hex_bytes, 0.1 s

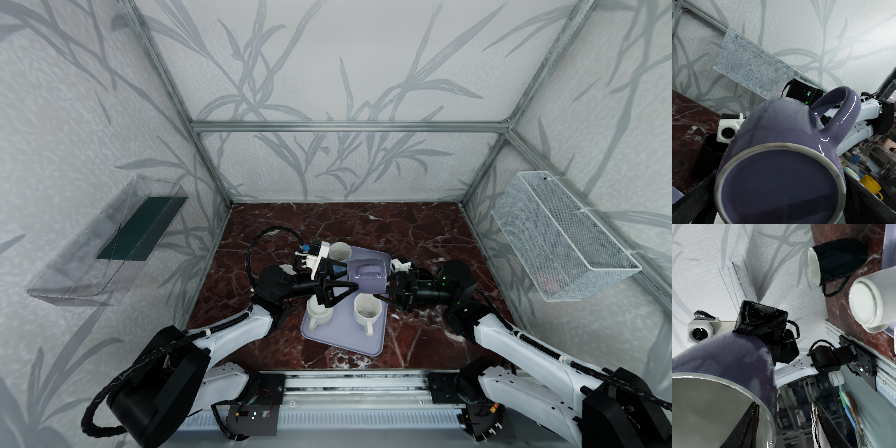R 112 570 248, -99 8 9, 5 96 -28, 37. L 38 528 261, 99 -14 9, 1 -52 -86, 81. Camera 799, 0 77 64, 100 0 0

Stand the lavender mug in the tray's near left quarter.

8017FB8137FD80D805AB580080080080080080091E
